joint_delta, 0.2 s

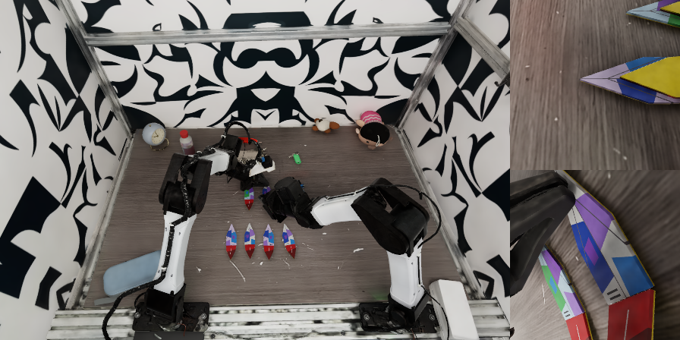R joints 45 117 58 18 -2 89, 355 51 30, 52 56 -64, -45 -46 -77, 34. L joints -16 136 94 -27 49 64, 439 46 16, 0 -78 -63, -100 -1 2, 2. Camera -148 70 882, 60 1 -80, 1 -100 -1

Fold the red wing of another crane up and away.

R494475498484492494501 L500498496490482502499
